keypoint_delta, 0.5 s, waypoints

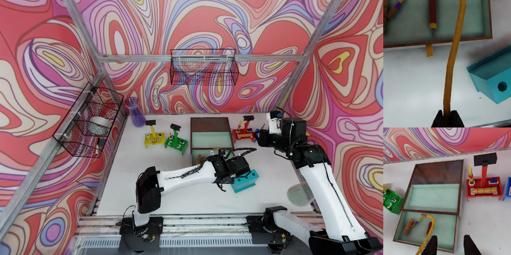R 298 571 432, -26 59 76, 96 26 12, 27. L 136 731 304, 13 92 37, 99 -10 -9, 6. Camera 885, -1 77 64, 100 1 0

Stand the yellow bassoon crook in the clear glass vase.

R460476507454492471445531455 L419460498577454517594463525
